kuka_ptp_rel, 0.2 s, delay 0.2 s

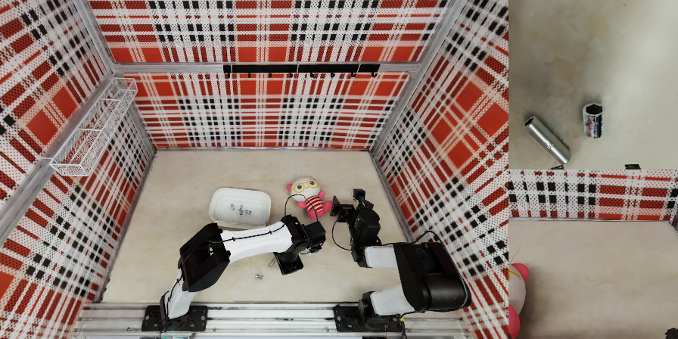R joints 3 85 16 57 5 -1, 379 -306 116, 97 -6 -22, -5 -100 4, 87. L joints -67 117 92 -66 -1 5, 151 -50 63, 0 1 -100, -95 -32 -1, 33. Camera -114 51 886, 64 0 -77, 0 -100 0

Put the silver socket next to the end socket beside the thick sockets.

L: PTP_REL {A1 0.05, A2 1.11, A3 -1.73, A4 2.79, A5 0.00, A6 0.04}
L: GRIP(33.3)
